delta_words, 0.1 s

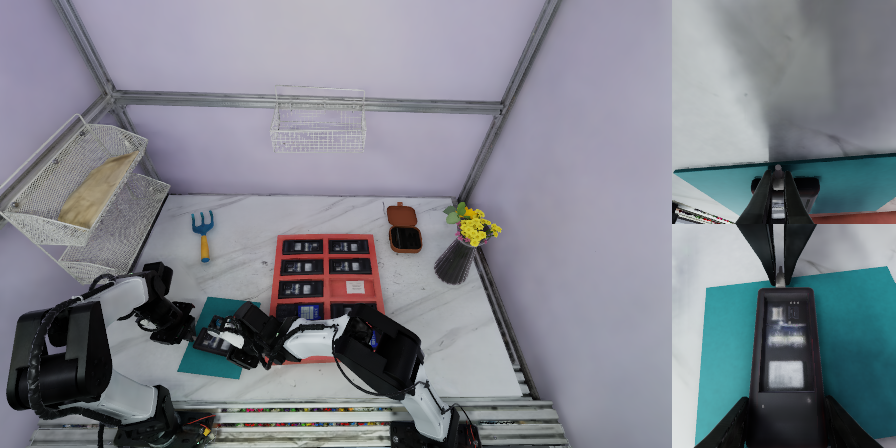R -233 840 293, -66 74 15, 23 1 97, 55. L -359 841 317, 23 97 -6, 22 1 97, 9. Camera 862, 3 76 65, 100 -3 0

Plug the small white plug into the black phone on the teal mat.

R up 9 away 2 tipleft 1 open 33 L left 4 up 3 near 1 open 39
